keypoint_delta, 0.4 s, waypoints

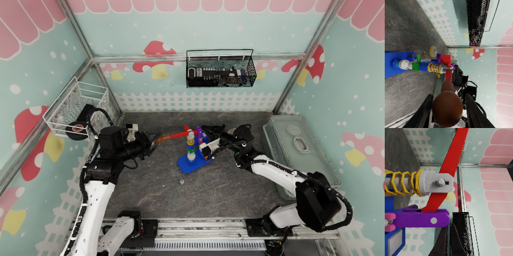R 55 586 473, -82 0 58, -1 -100 -3, 2. L -136 544 383, 69 32 64, 29 -94 15, 42. Camera 883, 0 78 63, 100 0 0

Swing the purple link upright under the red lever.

R500501500501511501500502502 L500500500499504499502496501
